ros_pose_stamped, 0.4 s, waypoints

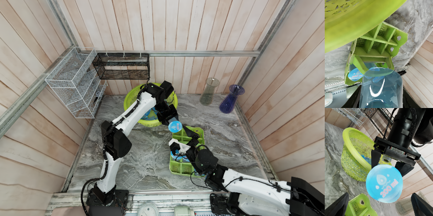R 257 -33 224, 85 52 -5, 40 -57 72, 92. L 340 -12 205, -12 -51 -85, 36 -82 44, 48. Camera -51 28 799, 63 4 -77, 6 -100 0
right_pose: {position: {x: 0.2573, y: -0.0333, z: 0.2242}, orientation: {x: 0.565, y: 0.455, z: 0.683, w: 0.087}}
right_gripper: {position: 0.0915}
left_pose: {position: {x: 0.3397, y: -0.0118, z: 0.2053}, orientation: {x: 0.948, y: 0.163, z: -0.107, w: 0.252}}
left_gripper: {position: 0.0481}

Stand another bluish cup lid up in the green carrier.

right_pose: {position: {x: 0.2521, y: -0.0291, z: 0.2399}, orientation: {x: 0.550, y: 0.437, z: 0.709, w: 0.069}}
right_gripper: {position: 0.0917}
left_pose: {position: {x: 0.3394, y: -0.0120, z: 0.2053}, orientation: {x: 0.948, y: 0.163, z: -0.106, w: 0.252}}
left_gripper: {position: 0.0059}
